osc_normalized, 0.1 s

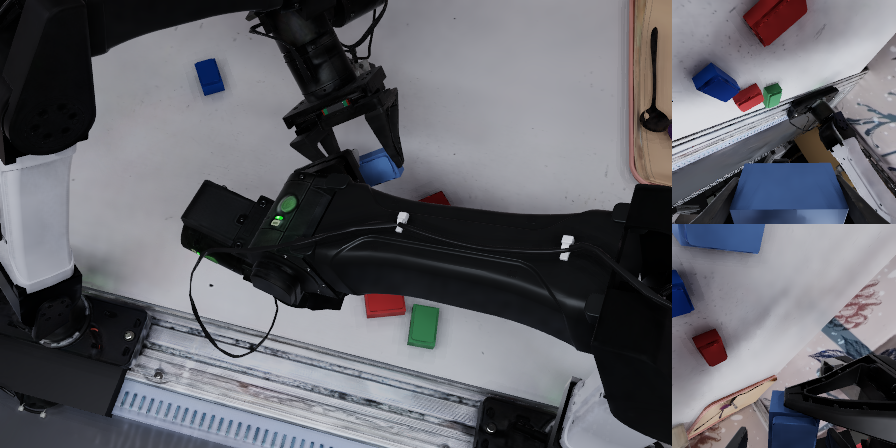R 199 -17 164, 83 -12 -55, 50 60 62, 53. L 221 -19 164, -50 -58 -65, 25 -81 53, 63. Camera -97 -71 720, 40 11 -91, 25 -97 -1

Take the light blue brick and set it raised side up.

[0.000, 0.003, -0.001, 0.002, 0.007, 0.002, -0.21, 0.000, 0.000, 0.000, 0.000, 0.000, 0.000, -0.09]
